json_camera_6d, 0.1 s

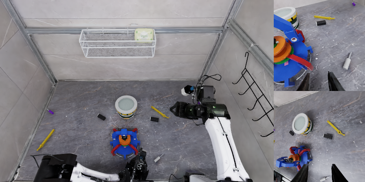R 191 95 758, -43 9 90, 89 22 41, 41. L 16 335 767, 24 -34 91, 94 31 -13, 30. Camera 885, 0 -65 -76
{"right": {"position": [0.191, 0.095, 0.758], "rotation": [0.157, -0.972, 0.174, 0.888, 0.216, 0.407], "gripper": 0.041}, "left": {"position": [0.016, 0.335, 0.767], "rotation": [0.241, -0.887, -0.393, 0.941, 0.313, -0.130], "gripper": 0.030}}

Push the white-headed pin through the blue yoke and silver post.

{"right": {"position": [0.191, 0.095, 0.758], "rotation": [0.156, -0.972, 0.174, 0.887, 0.216, 0.408], "gripper": 0.042}, "left": {"position": [0.045, 0.344, 0.771], "rotation": [0.359, -0.871, -0.336, 0.833, 0.461, -0.305], "gripper": 0.030}}
